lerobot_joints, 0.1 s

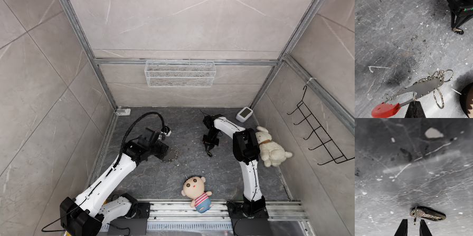R joints 20 133 103 -75 -12 36, 346 -141 29, -31 13 -94, -32 -95 -2, 14. L joints -30 66 60 -47 7 0, 257 131 216, 45 -41 -79, -57 -82 11, 2. Camera -96 75 905, 63 -1 -78, 0 -100 1
{"right_j1.pos": 19.5, "right_j2.pos": 132.9, "right_j3.pos": 103.1, "right_j4.pos": -75.3, "right_j5.pos": -12.3, "right_j6.pos": 36.1, "right_grip.pos": 15, "left_j1.pos": -29.8, "left_j2.pos": 66.3, "left_j3.pos": 59.6, "left_j4.pos": -46.6, "left_j5.pos": 7.3, "left_j6.pos": 0.2, "left_grip.pos": 2}

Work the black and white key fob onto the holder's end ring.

{"right_j1.pos": 19.6, "right_j2.pos": 133.0, "right_j3.pos": 102.8, "right_j4.pos": -74.7, "right_j5.pos": -11.8, "right_j6.pos": 36.3, "right_grip.pos": 8, "left_j1.pos": -29.8, "left_j2.pos": 66.3, "left_j3.pos": 59.6, "left_j4.pos": -46.6, "left_j5.pos": 7.3, "left_j6.pos": 0.2, "left_grip.pos": 0}
